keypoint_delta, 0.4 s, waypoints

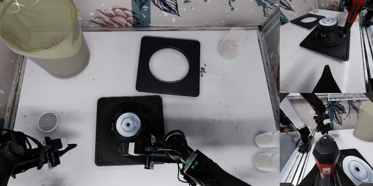R -54 683 25, -97 24 6, 7 5 100, 32. L -251 750 43, 80 51 31, 37 -1 -93, 0. Camera 848, -1 95 31, 100 1 0

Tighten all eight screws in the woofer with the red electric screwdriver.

R496491501500489530495484467 L500500500
